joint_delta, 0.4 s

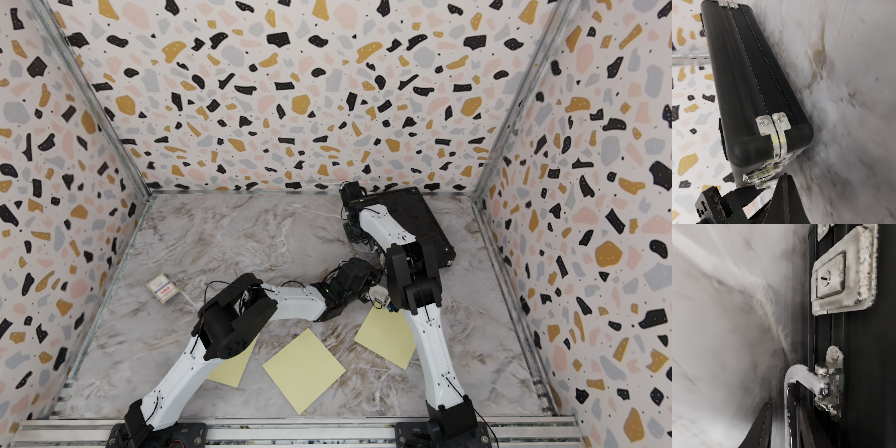R joints 19 147 126 -50 17 -1, 555 -168 19, 40 -17 -90, 22 -94 28, 17. L joints -54 141 92 22 -9 85, 405 -199 40, 65 -62 -44, -34 28 -90, 0. Camera -125 -54 887, 64 -2 -77, -1 -100 2

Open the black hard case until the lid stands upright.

R510520536466486516483
